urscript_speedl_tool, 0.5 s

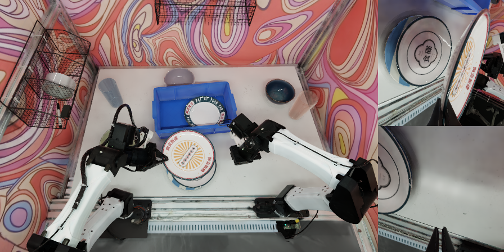R 177 795 276, -18 98 -2, 96 18 22, 3. L -97 731 262, 73 67 16, 65 -74 16, 5. Camera 896, -1 88 48, 100 1 0

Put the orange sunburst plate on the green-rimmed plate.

speedl(in_tool([0.000, 0.000, -0.001, 0.00, 0.00, 0.00]), a=5) # right
rq_move(248) # right
speedl(in_tool([0.127, 0.048, 0.049, -0.04, 0.10, -0.10]), a=5) # left
rq_move(255) # left
